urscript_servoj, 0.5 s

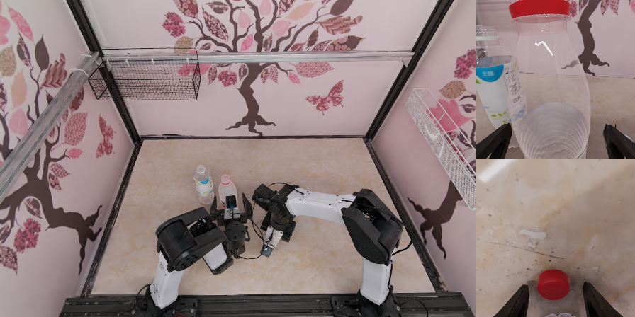R joints 47 110 72 -52 0 -105, 236 -58 21, 0 -1 -100, 49 87 -1, 57. L joints -54 113 26 84 -60 -2, 328 107 116, 99 12 -1, 12 -99 -1, 93. Camera -137 74 874, 65 0 -76, -1 -100 -1
servoj([0.8184, 1.9252, 1.2582, -0.9089, 0.0069, -1.8243]) # right
rq_move(99) # right
servoj([-0.9402, 1.9805, 0.4624, 1.4715, -1.0530, -0.0286]) # left
rq_move(1) # left

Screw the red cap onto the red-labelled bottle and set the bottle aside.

servoj([0.8180, 1.9321, 1.2447, -0.8956, 0.0059, -1.8078]) # right
rq_move(101) # right
servoj([-0.9225, 1.9847, 0.4602, 1.4840, -1.0292, -0.0213]) # left
